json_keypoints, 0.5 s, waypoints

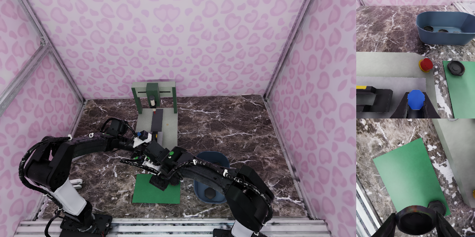R 176 23 106, 7 32 -94, 95 -31 -3, 51. L 313 86 95, 11 -87 -48, -99 -12 0, 19. Camera -123 -116 898, 62 10 -78, 12 -99 -3
{"right": {"points": [167.3, -15.4, 219.4, 142.2, 34.0, 107.2, 209.4, 12.3, 104.9]}, "left": {"points": [300.2, 190.1, 152.5, 293.6, 83.2, 94.9, 332.2, 88.0, 94.9]}}

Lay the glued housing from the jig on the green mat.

{"right": {"points": [134.7, 78.1, 186.3, 110.7, 96.2, 66.5, 162.1, 68.0, 66.3]}, "left": {"points": [300.2, 190.1, 152.5, 296.2, 83.5, 94.9, 329.6, 87.6, 94.9]}}
